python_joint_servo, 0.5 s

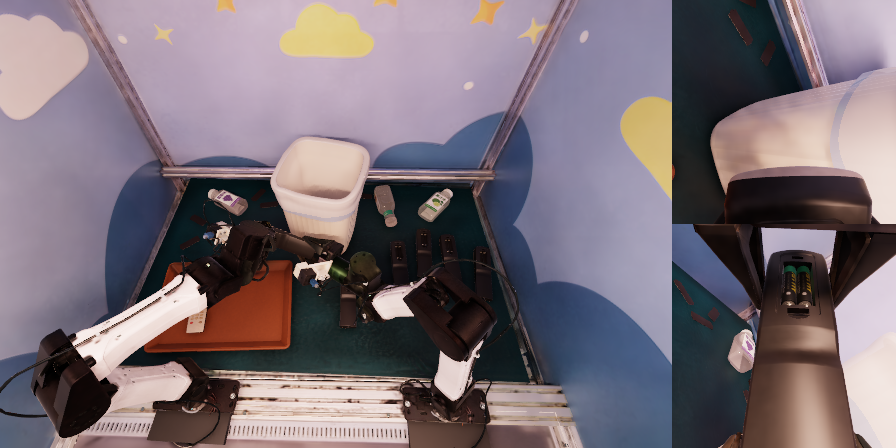R joints 44 104 41 67 -15 -57, 326 51 205, 54 84 5, 44 -33 84, 48. L joints -36 70 53 -18 -30 -90, 344 161 241, 87 -1 -48, 45 -35 82, 49. Camera -123 -55 895, 61 3 -79, 4 -100 -1
right.servo_j([0.759, 1.820, 0.714, 1.177, -0.253, -0.993])
right.gripper.move(0.048)
left.servo_j([-0.623, 1.223, 0.929, -0.311, -0.532, -1.569])
left.gripper.move(0.049)

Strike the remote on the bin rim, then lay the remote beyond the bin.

right.servo_j([0.757, 1.819, 0.721, 1.178, -0.256, -0.993])
right.gripper.move(0.004)
left.servo_j([-0.624, 1.227, 0.933, -0.304, -0.535, -1.569])
left.gripper.move(0.070)
